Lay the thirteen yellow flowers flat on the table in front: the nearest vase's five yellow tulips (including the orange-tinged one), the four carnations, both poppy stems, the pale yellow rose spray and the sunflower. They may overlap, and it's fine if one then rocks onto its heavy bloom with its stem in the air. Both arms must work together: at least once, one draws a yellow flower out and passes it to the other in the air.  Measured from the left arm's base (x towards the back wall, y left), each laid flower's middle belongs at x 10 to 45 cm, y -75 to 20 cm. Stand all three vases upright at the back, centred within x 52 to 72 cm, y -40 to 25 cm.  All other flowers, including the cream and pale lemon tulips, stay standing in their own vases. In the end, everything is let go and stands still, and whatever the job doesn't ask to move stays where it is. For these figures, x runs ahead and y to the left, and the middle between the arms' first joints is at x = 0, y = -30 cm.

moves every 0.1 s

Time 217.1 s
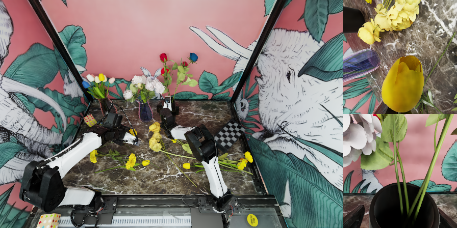C550 R496675417508507599600498492093 L440686359526585546461553425004

R500507500 L502539502499507509500
R500505500 L503543504500507508500
R500503500 L504530507502505504500
L506525511505503501500
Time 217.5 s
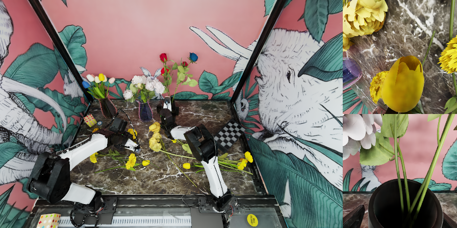C550 R496676417509507599600498492093 L439699356520591538451542424004

L507521515507502498500
L508524514507501498500
L508523514506501497500
L508517515507501497500
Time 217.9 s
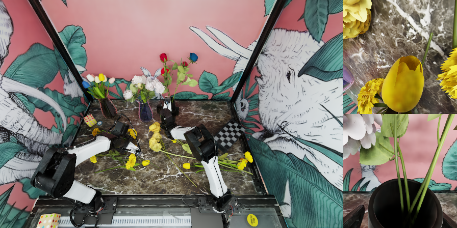C550 R496676417509508599600498492093 L438707355519591537450542424004

L508510516508501496500
L508508514507500496500
L507508513506500497500
L507509512506500497500
